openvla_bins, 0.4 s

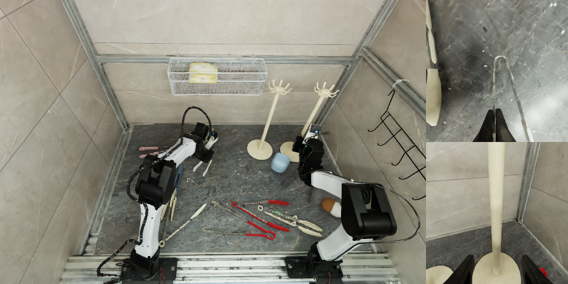R 424 -25 916, 32 -62 72, 95 25 -20, 55. L -32 74 1010, 25 32 91, 80 46 -38, 3. Camera 886, 1 -64 -77

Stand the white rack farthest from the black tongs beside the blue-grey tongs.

128 128 128 128 128 128 151 128 129 129 127 129 128 0
